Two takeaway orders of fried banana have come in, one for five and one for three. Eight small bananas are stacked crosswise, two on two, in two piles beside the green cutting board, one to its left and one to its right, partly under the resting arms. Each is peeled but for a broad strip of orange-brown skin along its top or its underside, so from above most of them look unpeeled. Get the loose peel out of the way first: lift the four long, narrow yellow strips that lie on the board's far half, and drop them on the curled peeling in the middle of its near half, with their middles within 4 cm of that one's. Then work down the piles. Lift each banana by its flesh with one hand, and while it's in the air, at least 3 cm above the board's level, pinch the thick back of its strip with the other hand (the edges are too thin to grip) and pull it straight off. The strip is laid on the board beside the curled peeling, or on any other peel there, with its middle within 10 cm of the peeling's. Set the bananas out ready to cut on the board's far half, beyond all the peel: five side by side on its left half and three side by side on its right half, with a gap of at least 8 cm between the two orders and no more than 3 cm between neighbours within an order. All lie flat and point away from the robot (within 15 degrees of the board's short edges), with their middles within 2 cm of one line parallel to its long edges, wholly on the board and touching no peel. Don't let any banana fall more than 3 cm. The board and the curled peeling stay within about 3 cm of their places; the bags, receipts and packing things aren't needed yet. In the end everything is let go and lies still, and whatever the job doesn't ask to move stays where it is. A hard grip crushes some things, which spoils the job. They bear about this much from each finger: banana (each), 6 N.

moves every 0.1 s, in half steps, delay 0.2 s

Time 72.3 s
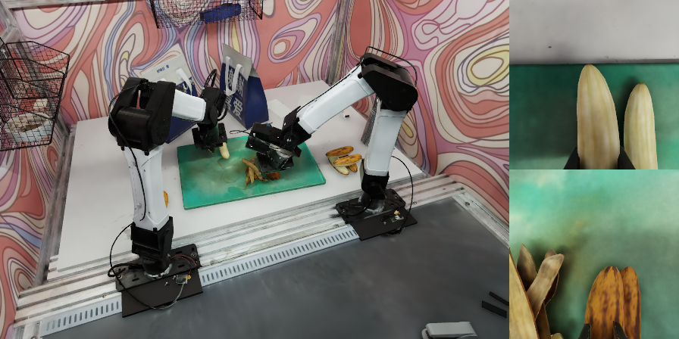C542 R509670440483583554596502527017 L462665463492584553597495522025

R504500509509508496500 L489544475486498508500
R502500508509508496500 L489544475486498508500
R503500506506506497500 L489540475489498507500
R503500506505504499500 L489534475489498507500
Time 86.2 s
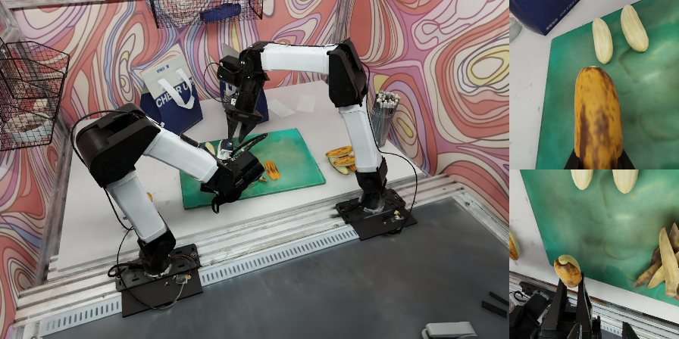C542 R483642437470590468591538520030 L468661423467549581592538514025

R477492496 L521466524521494503500
R477492496 L519468523519494504500
R478494494 L520468521519494504500
R477494496 L515472518517494503500
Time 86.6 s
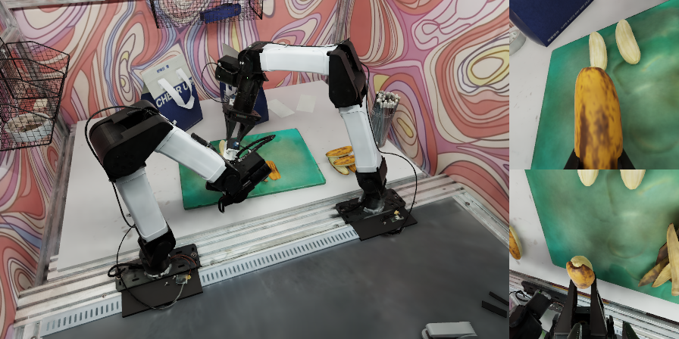C542 R482641436469590469590538520030 L471660425466544583590539517025

R479496497 L510474515515496502500
R479496500 L505476512513496501500
R481498501 L503476511513496501500
R483498502 L501476510513496501500
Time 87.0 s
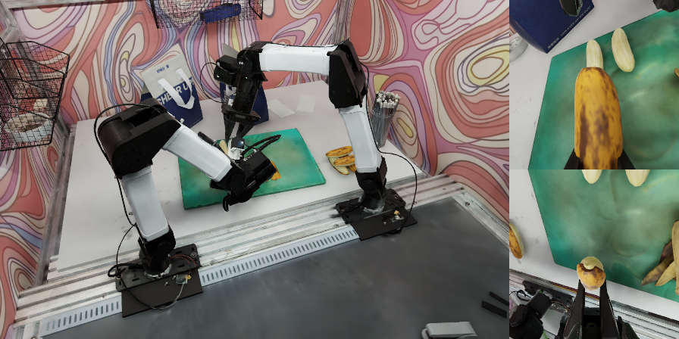C542 R482641436469590469590538520030 L473659426465542584590540518025

R483498502 L501478510511496502500
R486500501 L502482508509496501500
R490506501 L503486506506498501500
R496510500 L501494503
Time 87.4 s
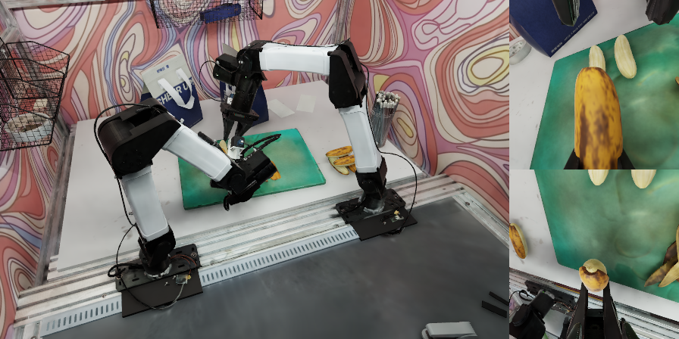C542 R480639436467589470589540521030 L473657427464538585590539521025

R497510501
R498510499
R500510500
R500506500
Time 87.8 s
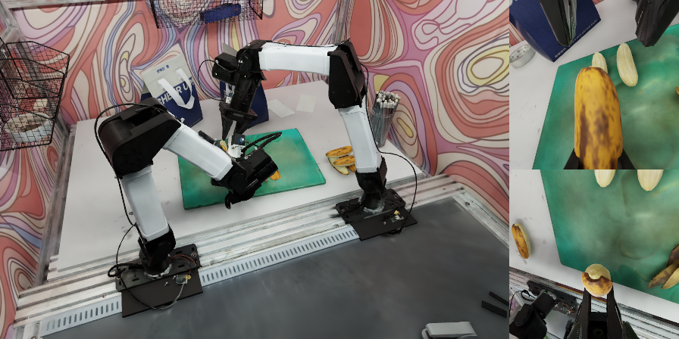C542 R479640436467589470589540521030 L473656427463536586589539522025

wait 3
R498510492497498498500
R493520484
R490528478494496499500
R490530473494494499500
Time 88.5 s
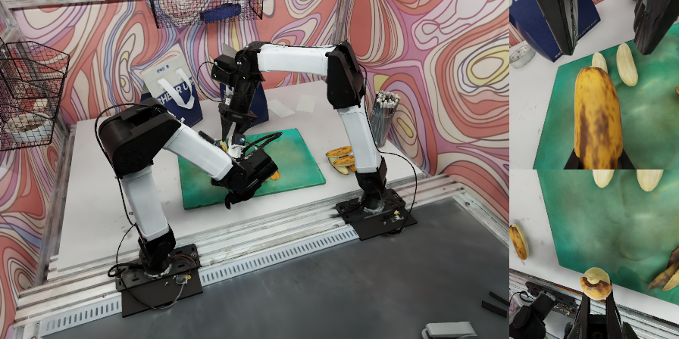C542 R479641435468590469590539521030 L473656427463536586589539522025

R493530475492496498500
R495526481492496498500
R495524485491498499500
R495522488493498500500
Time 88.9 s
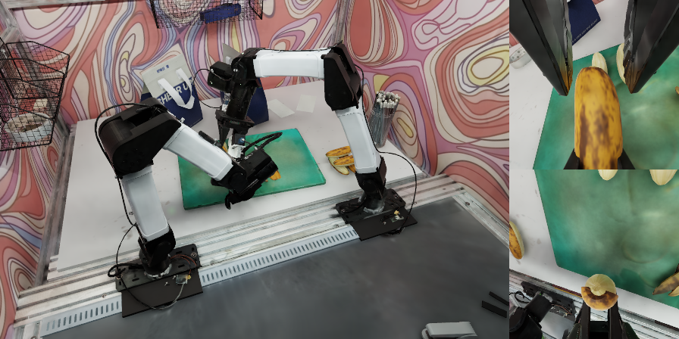C542 R477645433469590468589539523030 L473656427463536586589539522025

R495522488494498499500
R494522490494498499500
R494520490494498499500
R498514492
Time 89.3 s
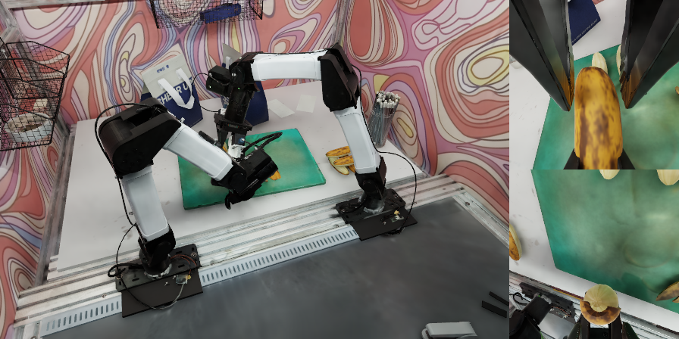C542 R476648432469589467589539523030 L473656427463536586589539522025

R501508491
R503504490
R503504490
R504504489
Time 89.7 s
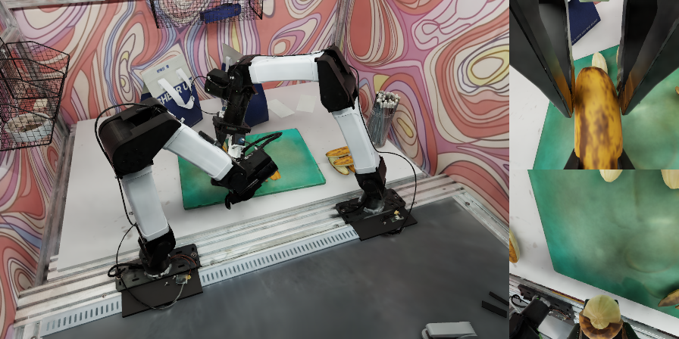C542 R475649433469589467589539523030 L473656427463536586589539522024

R504504489
R505504491
R503502495
hold
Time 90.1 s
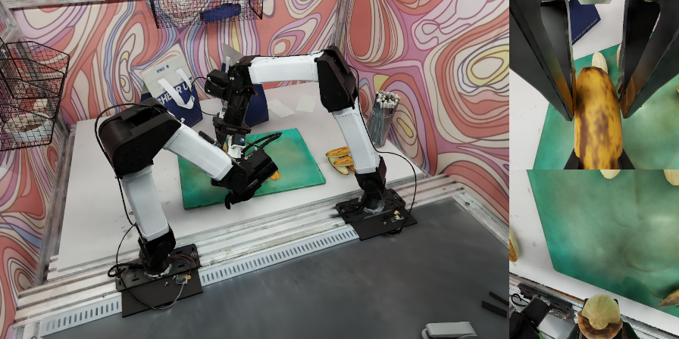C542 R475650432470589465589539522030 L473656427463537585589539522024

hold
hold
hold
R500498500
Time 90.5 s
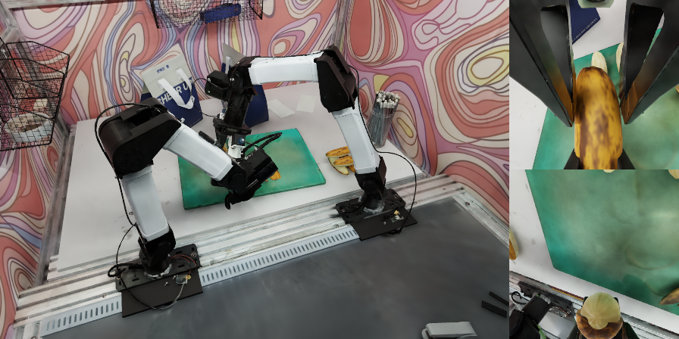C542 R476650431470588464589539522030 L473657427463537585589539522024

R500496500
R500496500500502500490
R500496500500500500490
R498496499502500501494
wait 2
